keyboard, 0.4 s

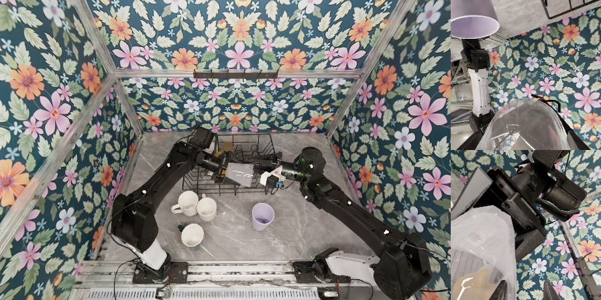R 103 573 409, -95 7 30, 8 -89 46, 30. L 52 622 394, 89 42 -16, 28 -24 93, 71. Camera 899, 0 77 63, 100 0 0

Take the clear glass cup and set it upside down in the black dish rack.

R> d33 r1 s10 k1 L> a10 r1 w4 l1 x41
